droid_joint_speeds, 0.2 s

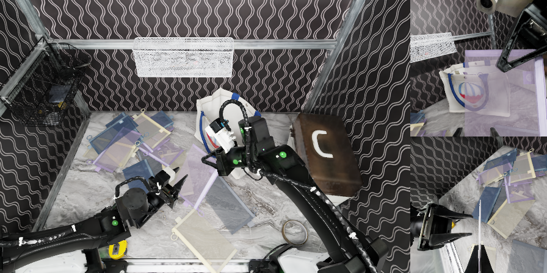R joints 28 72 76 -44 -36 1, 251 -60 306, 27 81 -53, 76 -51 -40, 2. L joints -61 61 29 27 -23 7, 234 21 245, 79 -60 -10, -61 -77 -17, 33. Camera -129 -55 885, 63 0 -78, 0 -100 0

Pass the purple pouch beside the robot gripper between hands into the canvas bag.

[-0.02, 0.17, 0.68, -0.34, 0.24, -0.09, 1.00, 0.30, -0.45, 0.00, -0.70, 0.21, -0.20, 0.44]
